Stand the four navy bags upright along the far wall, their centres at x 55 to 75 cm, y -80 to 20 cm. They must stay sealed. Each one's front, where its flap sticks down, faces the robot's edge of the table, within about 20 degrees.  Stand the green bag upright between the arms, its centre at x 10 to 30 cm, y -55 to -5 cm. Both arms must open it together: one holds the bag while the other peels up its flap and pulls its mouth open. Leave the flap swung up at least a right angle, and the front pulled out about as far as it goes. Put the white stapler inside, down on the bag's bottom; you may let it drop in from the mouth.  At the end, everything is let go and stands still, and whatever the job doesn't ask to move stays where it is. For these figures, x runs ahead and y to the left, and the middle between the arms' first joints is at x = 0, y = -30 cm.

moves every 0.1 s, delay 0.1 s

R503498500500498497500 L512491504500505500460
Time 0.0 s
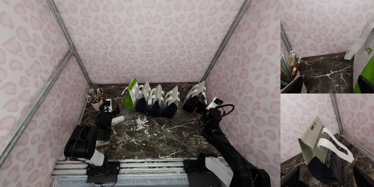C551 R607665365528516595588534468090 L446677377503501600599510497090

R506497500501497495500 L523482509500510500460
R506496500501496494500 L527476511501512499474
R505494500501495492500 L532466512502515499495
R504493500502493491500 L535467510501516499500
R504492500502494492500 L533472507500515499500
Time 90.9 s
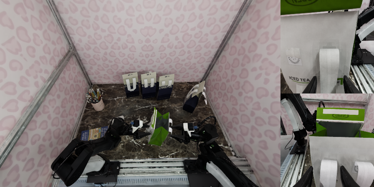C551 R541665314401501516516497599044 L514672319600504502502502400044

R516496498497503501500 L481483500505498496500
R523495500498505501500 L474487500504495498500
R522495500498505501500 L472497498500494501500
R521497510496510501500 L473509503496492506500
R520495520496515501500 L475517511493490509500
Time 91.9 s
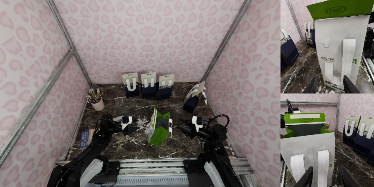C551 R555662327412500548548502588044 L497669328597514522521509403044

R526492542500530502500 L485533522489495524517
R528491541501531502500 L483535522488495526509
R528490540502531502500 L482535521488495528500
R530490538502531502500 L481534519488495529500
R531488537503532502500 L480533517488495530500
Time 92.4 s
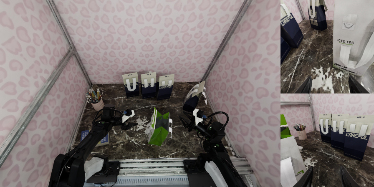C551 R563662341433502574574505567045 L492677339588541525525506403060

R533486535503532502500 L479532516487495530500
R533484533504533502500 L479531514487495530500
R535483530505533502500 L479529512486495530500
R536482528505533503500 L478528511486495530500
R538482526505533503500 L479526509486496530500
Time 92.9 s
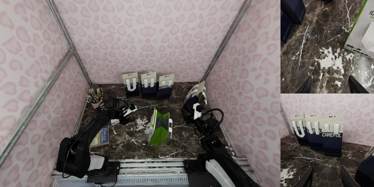C551 R571663353462505592592506538045 L486684349568569524530504405060

R537480524506533503500 L478525507486496530500
R537479521506533503500 L477523505485496530500
R537478518507533503500 L476522505485496530500
R539478516507533504500 L475521503485496530500
R539478514507533504500 L475520502485496530500
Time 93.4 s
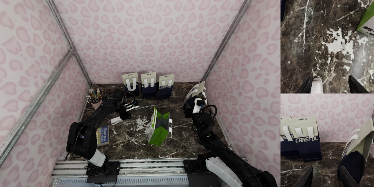C551 R581662363497507600600505503045 L480690356541590517534502406060

R539478511507532504500 L474518499484496530500
R538479509507532504500 L474517499484495531500
R538479508507531505500 L473516497484494531500
R537480508507530505500 L473514495484494530500
R529483504507523504500 L476510492487495524500
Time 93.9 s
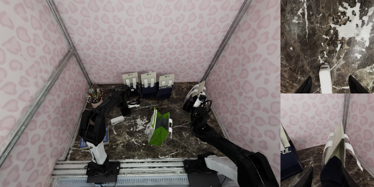C551 R594659370535507593593505464045 L474696363508600505537502407060

R520486499507515504500 L475509491486496524500
R511489495506508503500 L475509490486496524500
R507489496506505503500 L480508491488497521500
R505490497505504503500 L481510488488497519500
R504490497505503503500 L482507486489497516500
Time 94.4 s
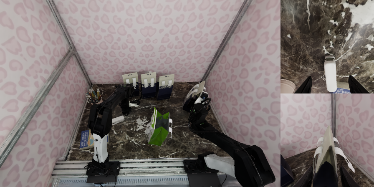C551 R598658371545506589589506455045 L469699364489599496540501408060

R503491498504502502500 L484507489491498515500
R501493498503501501500 L485507489491498514500
R501494499 L485507490491498514500
R500496499 L486507490491498513500
L488506490492499512500
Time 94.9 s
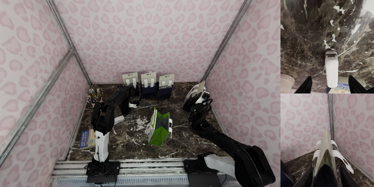C551 R599656370547504588588510453045 L465702364478597491542501409060

L490503489493499510500
L492501489494500508500
L493500489494500507500
L494500489494500506500
L494500489494500506500
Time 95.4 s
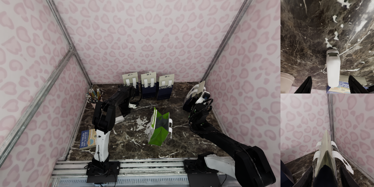C551 R599656370547503588588510453045 L463702364474596489543501410060

L495501490494500505500
L496501492496500504500
L497500495497500502500
L499499497
hold
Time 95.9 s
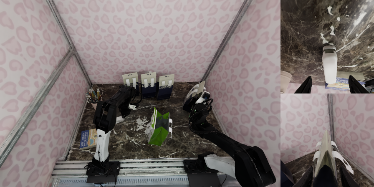C551 R599656370547503588588510453045 L462703362470594484543499410060

hold
hold
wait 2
R505498509 L499508501
R509495517500499500500 L498516500
R513494525 L497524499500499500500
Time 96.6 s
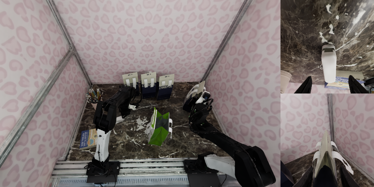C551 R600655371548503588587510452045 L462703361470594484543498410060

R512497529 L495529497
R509502529499496500500 L495528499
R507505527500496500500 L496526500502498499500
R505507522500497500500 L497523502
R504507519501497500500 L496522501
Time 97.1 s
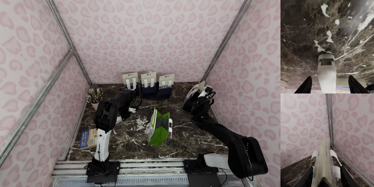C551 R606655380548505587587509452045 L461711360469593483543497410060

R502502513502498500500 L496516502
R501498508503498500500 L496512501
R499496505503499500460 L497508501501499500460
R500496504503499500460 L497507500500499500460
R500498504502499500472 L496506499500499500460
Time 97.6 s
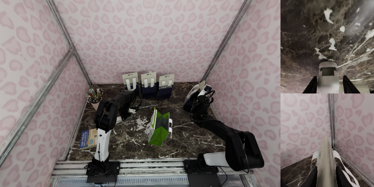C551 R606656384546505588588510453030 L461714360470594484543499410036

R501500503501500500472 L496506498499499500471
R501500503501500500472 L497506498499499500471
R501500502 L497506498499499500471
R501496500 L497500498
R501491499 L497493498
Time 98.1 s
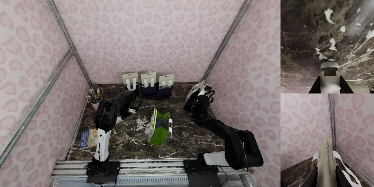C551 R606656385546503589588511454029 L461714360470594485543499410030

R500484499 L497482498
R500478499 L497470498
R500481497 L498471499
R500486496 L500475499
R500494496 L500481497
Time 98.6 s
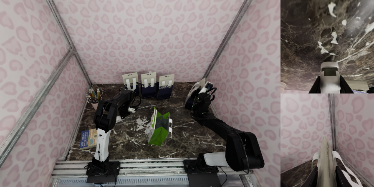C551 R607651385546503589588511454029 L461711361469594483544498410030

R499497497 L500483497
R499496497 L500483499
R500494497 L501484499
R500494497 L501485500
R499494498 L501487501
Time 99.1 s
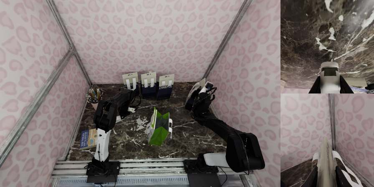C551 R607651385546504589588510454029 L460710360469593482544497410030

R499496499 L501490501
L501495501
hold
hold
L501502500
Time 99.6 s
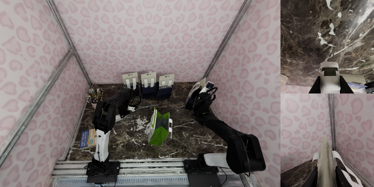C551 R607650385546504589588510454028 L460706360470594483544498410030

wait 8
R505497511500505500490 L504489500504498493490
R509495522500510500490 L507476500508497486490
R513495531499515500490 L510462500511495480490
R515503532497518500490 L512453501513494478490
R512509520497514500490 L511467501509497483490
R511510517497514500490 L514472499508497484490
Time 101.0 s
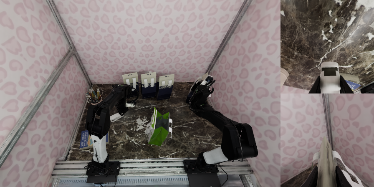C551 R610645394557502582582512443028 L462694360487599493550501413030

R511510516497515500490 L516472499507497483490
R509508517497513500490 L514472500507497484490
R509511517496513500490 L515465500509496483490
R509513515496513500490 L517460500511495483490
R508513515496513500490 L517461500510495484490
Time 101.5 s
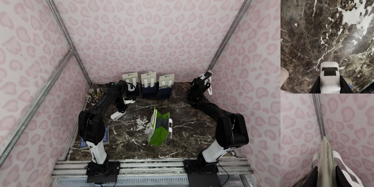C551 R614644402570501571571513430028 L467682359506600503554499416030

R507515515495512500490 L519457501511494483490
R507515514495512500490 L520454501512494483490
R507515514495512500490 L521455502512494483490
R506516513495512499490 L522453501512494483490
R506517513495512499490 L524451501513494483490
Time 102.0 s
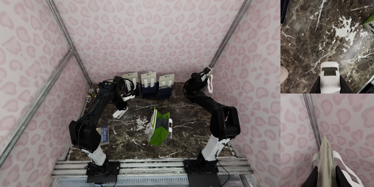C551 R617643408578501562561514422028 L472669357520597514559499420030

R505518513494511499490 L525450500513494483490
R505517512495511500490 L528450499513494483490
R504517511494510500490 L529449499514494483490
R504518511494510500490 L529448501514494483490
R503519509494508500490 L524459504512495486490
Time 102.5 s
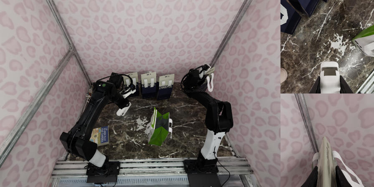C551 R619642413586501551550514415028 L479652353534590529566499425030

R503520509494508500490 L525458506514495486490
R503521509494508500490 L526456505514494486490
R504521511494509500490 L530449504517494485490
R503521509494507500490 L523454507516494487490
R503522509494507500490 L523453507517493487490
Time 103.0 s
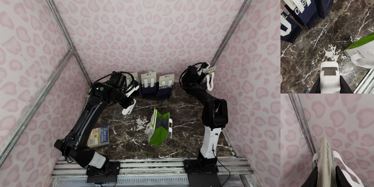C551 R620642416590501544543514411028 L487641350542583537569497428030

R503522509494507500490 L524453506517492487490
R504522510494508500490 L528449505518491487490
R504524511494509499490 L531445503519491486490
R504526512493510499490 L530443504520489485490
R503525510493508499490 L523451507518490487490
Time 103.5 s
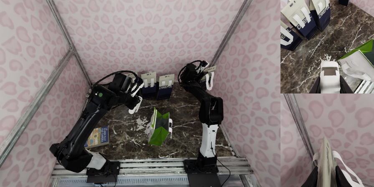C551 R621643420594501535534515407028 L498629344548573549573498432030

R504526510493508500490 L523452506518489486490
R504526509493509500490 L526451504519488486490
R505530511494510500490 L530449501520488485490
R506538512493510500490 L533447498520488484490
R505545509492509500490 L531450500520486483490
